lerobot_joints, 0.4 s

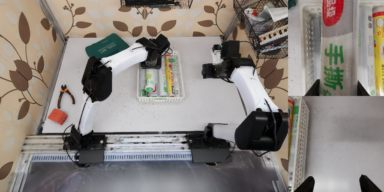R joints -4 67 57 -48 -1 -3, 297 -317 180, 52 0 -86, 0 -100 0, 70. L joints -49 125 113 -58 -16 -40, 385 -31 135, 44 -6 -90, -8 -100 3, 48. Camera -194 17 839, 48 -1 -88, -1 -100 0
{"right_j1.pos": -3.7, "right_j2.pos": 67.2, "right_j3.pos": 56.7, "right_j4.pos": -48.2, "right_j5.pos": -1.2, "right_j6.pos": -3.4, "right_grip.pos": 76, "left_j1.pos": -49.1, "left_j2.pos": 124.7, "left_j3.pos": 113.0, "left_j4.pos": -58.4, "left_j5.pos": -15.8, "left_j6.pos": -40.0, "left_grip.pos": 52}

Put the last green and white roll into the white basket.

{"right_j1.pos": -3.7, "right_j2.pos": 67.2, "right_j3.pos": 56.7, "right_j4.pos": -48.2, "right_j5.pos": -1.2, "right_j6.pos": -3.4, "right_grip.pos": 76, "left_j1.pos": -49.6, "left_j2.pos": 124.6, "left_j3.pos": 115.1, "left_j4.pos": -62.0, "left_j5.pos": -18.7, "left_j6.pos": -42.2, "left_grip.pos": 39}
